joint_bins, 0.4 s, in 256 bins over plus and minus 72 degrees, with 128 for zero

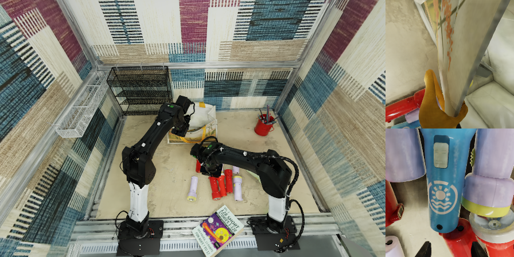R joints 52 111 83 -64 6 69, 233 -39 59, 5 -9 -100, -29 -95 7, 39. L joints -26 116 120 -72 0 -91, 421 97 197, 32 -16 -93, 84 -40 36, 4. Camera -117 58 880, 63 -1 -78, -3 -100 -2

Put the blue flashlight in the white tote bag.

128 131 122 137 128 127 107 128 128 128 128 128 128 0
